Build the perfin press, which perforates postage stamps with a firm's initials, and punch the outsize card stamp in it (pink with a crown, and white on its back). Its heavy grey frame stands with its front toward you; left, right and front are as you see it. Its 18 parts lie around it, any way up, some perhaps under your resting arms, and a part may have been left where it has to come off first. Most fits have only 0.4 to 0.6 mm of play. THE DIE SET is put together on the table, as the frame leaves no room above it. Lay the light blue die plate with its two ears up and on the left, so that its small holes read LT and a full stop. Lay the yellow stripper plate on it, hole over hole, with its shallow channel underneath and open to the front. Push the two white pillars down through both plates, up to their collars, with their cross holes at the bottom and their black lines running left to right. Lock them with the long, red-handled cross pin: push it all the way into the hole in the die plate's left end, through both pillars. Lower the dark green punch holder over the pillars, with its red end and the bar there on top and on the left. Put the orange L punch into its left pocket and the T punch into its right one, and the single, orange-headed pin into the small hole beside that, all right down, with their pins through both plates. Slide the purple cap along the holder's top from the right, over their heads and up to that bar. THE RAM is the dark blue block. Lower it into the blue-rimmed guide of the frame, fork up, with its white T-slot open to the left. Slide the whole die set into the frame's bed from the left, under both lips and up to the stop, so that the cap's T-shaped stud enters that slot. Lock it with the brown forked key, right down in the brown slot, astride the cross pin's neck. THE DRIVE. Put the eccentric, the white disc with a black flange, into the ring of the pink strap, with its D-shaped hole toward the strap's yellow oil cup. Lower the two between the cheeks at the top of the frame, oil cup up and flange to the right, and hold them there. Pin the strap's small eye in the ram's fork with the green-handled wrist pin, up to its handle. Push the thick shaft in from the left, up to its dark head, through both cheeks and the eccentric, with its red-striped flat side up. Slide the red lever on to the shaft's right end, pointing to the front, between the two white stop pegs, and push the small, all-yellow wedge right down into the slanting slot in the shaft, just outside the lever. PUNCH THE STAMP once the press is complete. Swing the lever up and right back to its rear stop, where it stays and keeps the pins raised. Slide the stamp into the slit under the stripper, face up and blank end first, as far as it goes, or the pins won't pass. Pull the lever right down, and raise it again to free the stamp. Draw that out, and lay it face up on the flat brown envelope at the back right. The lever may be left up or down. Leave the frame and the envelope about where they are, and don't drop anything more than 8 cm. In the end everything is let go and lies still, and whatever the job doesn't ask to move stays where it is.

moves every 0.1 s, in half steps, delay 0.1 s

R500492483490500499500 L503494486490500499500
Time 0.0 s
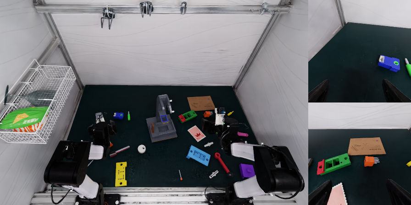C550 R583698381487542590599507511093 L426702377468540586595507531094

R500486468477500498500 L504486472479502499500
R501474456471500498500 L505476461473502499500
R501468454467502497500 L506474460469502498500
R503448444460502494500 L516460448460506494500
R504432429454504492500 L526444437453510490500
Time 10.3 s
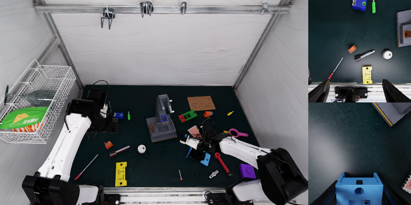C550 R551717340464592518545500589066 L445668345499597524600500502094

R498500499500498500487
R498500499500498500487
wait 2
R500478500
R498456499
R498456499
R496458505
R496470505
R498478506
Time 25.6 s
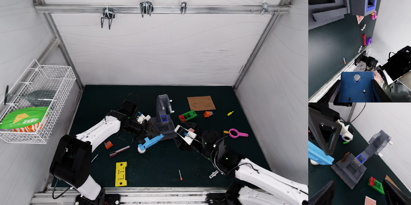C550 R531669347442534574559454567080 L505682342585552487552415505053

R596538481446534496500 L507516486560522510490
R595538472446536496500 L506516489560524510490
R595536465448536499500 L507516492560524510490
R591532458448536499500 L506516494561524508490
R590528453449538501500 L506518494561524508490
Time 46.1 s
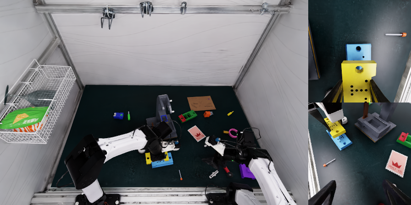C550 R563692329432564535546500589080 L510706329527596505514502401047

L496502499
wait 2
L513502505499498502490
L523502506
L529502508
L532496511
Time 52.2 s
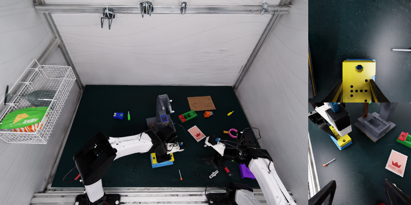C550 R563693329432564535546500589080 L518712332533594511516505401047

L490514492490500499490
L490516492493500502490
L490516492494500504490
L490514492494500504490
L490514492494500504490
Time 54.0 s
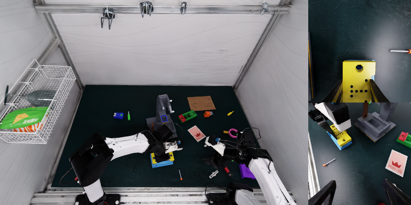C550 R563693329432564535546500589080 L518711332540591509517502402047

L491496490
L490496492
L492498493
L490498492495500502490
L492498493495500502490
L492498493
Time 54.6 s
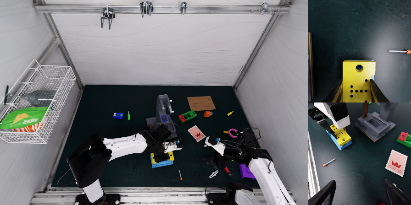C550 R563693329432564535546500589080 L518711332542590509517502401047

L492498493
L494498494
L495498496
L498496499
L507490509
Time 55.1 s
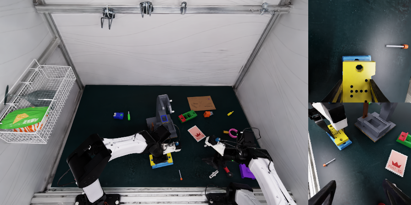C550 R563693329432564535546500589080 L515712329539592505516498401047

L517484517507498492490
L519484517509498493490
L519484517509498493490
L517484517507500492490
L514486515506500494490
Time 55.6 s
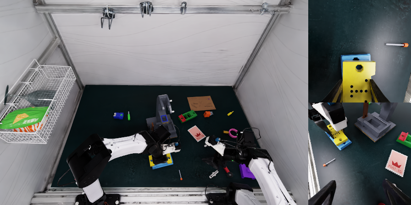C550 R563693329432564535546500589080 L515712329539592505517498401047

L511488512506500496490
L507490509
L502494505
L499496502
hold
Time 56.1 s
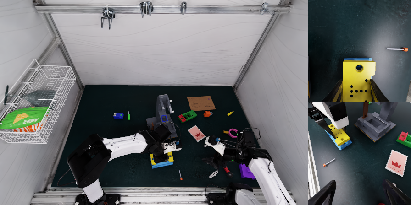C550 R563693329432564535546500589080 L516711330541591507517499401047

hold
L498498499501498498490
L498498499499494496490
hold
L497506497
L492514493
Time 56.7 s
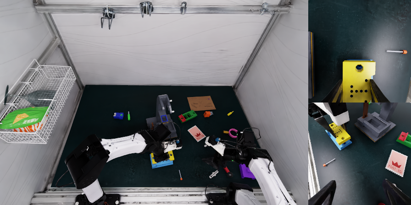C550 R563693329432564535546500589080 L518709331544590509519501402047

L490516492495498502490
L490514492
L494510494
L498506495
L499504496
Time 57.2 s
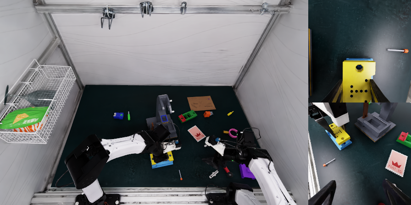C550 R563693329432564535546500589080 L516710331542590508520500402047

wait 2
L503498499504502501490
L503496499508502501490
L503496499512502502490
L499494502516500503490
L501492503516500503490
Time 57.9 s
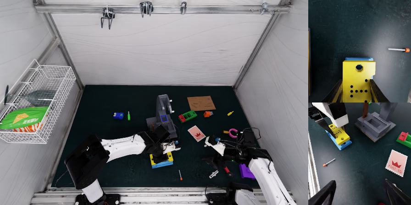C550 R563693329432564535546500589080 L516711330542590510519502402047

L502492505516500502490
L502494507512498502490
L501498504510498501490
L502498505508498501490
L501500503506500500490
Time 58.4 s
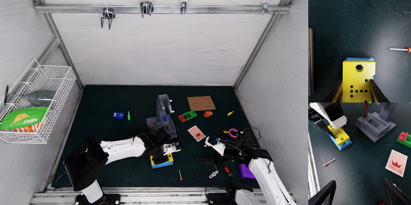C550 R563693329432564535546500589080 L516711330541590514520507402047

L503496499
L503496497
L503496497
L504494499
L502496501
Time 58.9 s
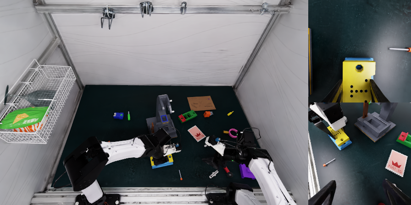C550 R563693329432564535546500589080 L516712330541590515520507402047

L501498504502498501490
L501502504
L501504504498500499490
L501504504
L502504501
L502504501
L502504501
L502504501
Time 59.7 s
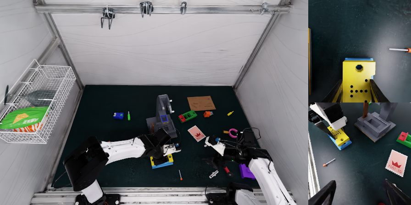C550 R563693329432564535546500589080 L516712330542590514520506402047

L502504501
L502504501
L501504503
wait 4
L502496501
L502500501498498499490
L502502501494496498490
L502504501491496497490
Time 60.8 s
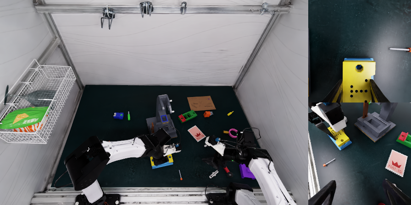C550 R563693329432564535546500589080 L516713330541590513520506402047

L503504503489496496490
L504502501489496496490
L506500502491498497490
L504500499492498497490
L503500499494498498490
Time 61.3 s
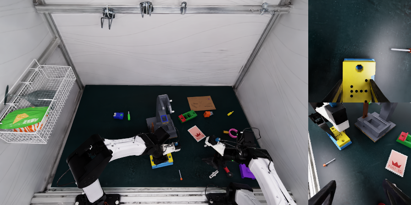C550 R563693329432564535546500589080 L516714331543590509520500402047

L501502498
L501502496
L501502496
hold
hold
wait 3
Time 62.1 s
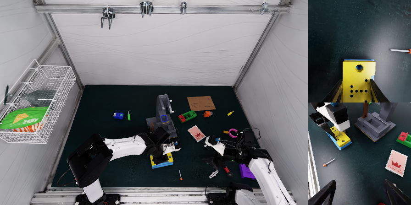C550 R563693329432564535546500589080 L516714330543590508521499402047

R508494501487510502500 L501502498498500499514
R516488502475520504500 L498502499500500500514
R522484503466528505494 L480478491497502503511
R524484504463532504494 L463454485495502507500
R519494500467526503500 L459448484495502507500
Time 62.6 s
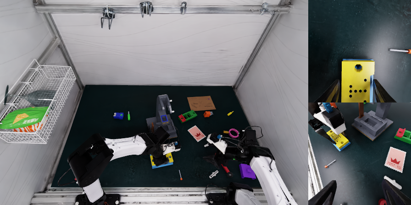C550 R565690330434566535554510583075 L515714329542591506522496402059

R518498498467526503500 L449432495499506497500
R517498500467526503500 L438430502499510491500
R518494502470524502500 L433438504497512490500
R518494504468526501494 L423448501497510490500
R518496502468526501494 L419460495496508492500
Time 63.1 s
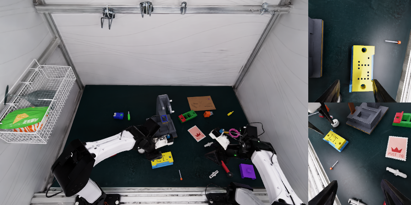C550 R568690331436571531564526572072 L505701333547588506522494403059

R518496502468526501500 L411466494495504490500
R518498502468526501500 L405474486497500490500
R518498502468526501500 L405478480498498489500
R518498502468528501500 L409478477498498489500
R515498501477520500500 L440486477499502491500
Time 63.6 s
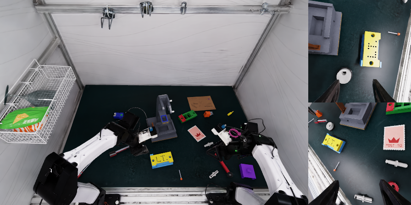C550 R570690332439575528573539556069 L487694336554584510530493405059

R515498501477520500494 L442490471500500489500
R514498503475522500494 L436492465500498487500
R518496504471526498500 L414488466503492484500
R516496503477520498500 L442488471504496489500
R516498503475522498500 L448492461507498486500
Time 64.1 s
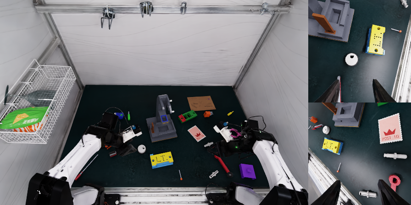C550 R572690333442577525579546542064 L472691337559579520540494408059

R516500502473524499500 L446498454510494482500
R518500504473524499500 L436500454510490482500
R521500505468528500493 L445508451520490479500
R523500506462534499493 L456520449525494477500
R525500509458538498494 L477522452517500483500
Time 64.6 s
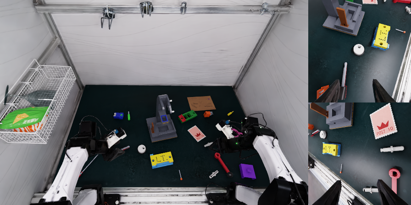C550 R574690334444580521582551525060 L460691332562571534550497413059

R525502507456540497500 L500508468512508489500
R525504507456540497495 L517496481507514492500
R526504505455542497500 L515500482504510495500
R526506505455542495495 L512504483501508496500
R527506507456542493500 L510504482499506497500
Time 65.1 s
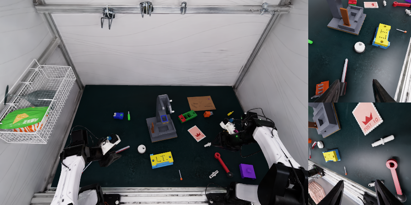C550 R578691337448585512584553490051 L458692330565565539550501414059

R527508507456542493495 L508504484
R527508507456542493500 L507504487
R524508504460538492495 L505504493
R522508499465536492500 L501502496
R518506496467532491500
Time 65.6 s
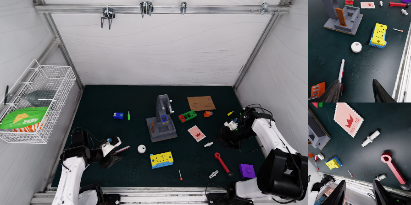C550 R582692340452588505580546460044 L459692327567565537549500413059

R518506498467530491500
R520510505465534490500
R522514510462538489500
R523518512460540488500
R524520515458542487500
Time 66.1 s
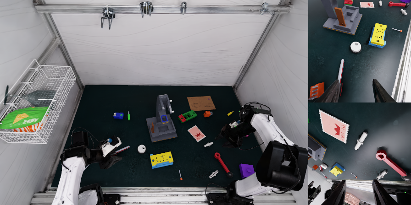C550 R584694343456590499572535440044 L459693327567565537548500412059

R523524519458542485500
R521526520459542484500
R517532525461540484500
R512534527463536485500
R510528520471528486500
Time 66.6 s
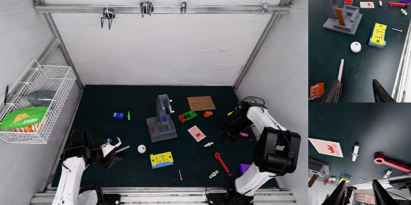C550 R588700350460591490554514417044 L459693327567565537548500412059

R504528514479520488500
R501526509486514491500
R499528510488510492500
R500530511490506492500
R501526509492504493500
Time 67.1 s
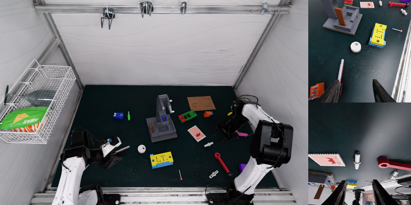C550 R587705353461591486546506411044 L459693327567565537548500412059

R502524507492504493500
R502522505492504493500
R501524504492502493500
R501522503492502493500
R502516501492500493500
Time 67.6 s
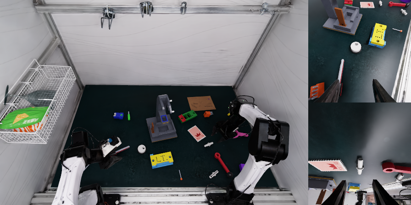C550 R586708355462591486543504410044 L459692327567565537548500412059

R505512498494500494500
R506508496494500494500
R506508496494500494500
R505508493493500495500
R505506493493498495500
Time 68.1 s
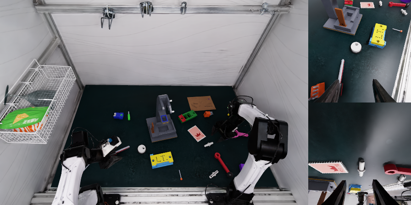C550 R586709355463592486543504410044 L459692327567565537548500412059

R505506493493498495500
R502504494494498498500
R501500496
R499496496
R499496496
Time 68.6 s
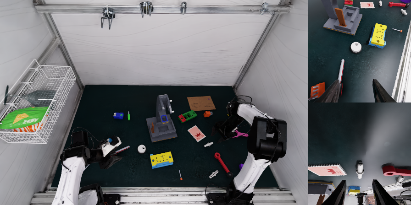C550 R587710355465592484544501410044 L459692327567565537548500412059

R499498496
hold
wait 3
R492516499502502501500
R485528499
R485530499503504499500
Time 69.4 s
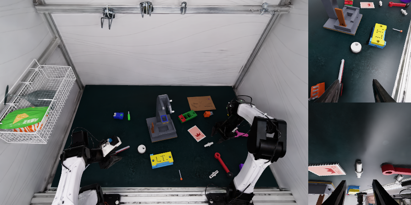C550 R586711354465592483544500410044 L459692327567565537548500412059

R484532498
R487530502
R487530500
R489524500
R489524500
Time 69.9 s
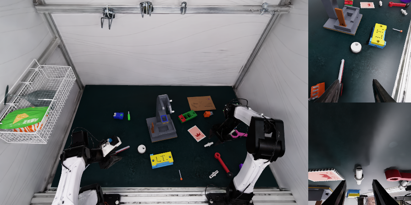C550 R584715353465592483543500410044 L459692327567565537548500412059

R490524499
R491524497501502503500
R489526496
R490522499
R490518499
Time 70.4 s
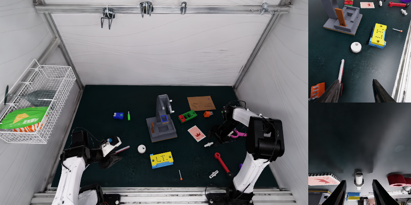C550 R583718352466592483543500410044 L459692327567565537548500412059

R492512499
R494510498
R494510498
R494508498
R496504501
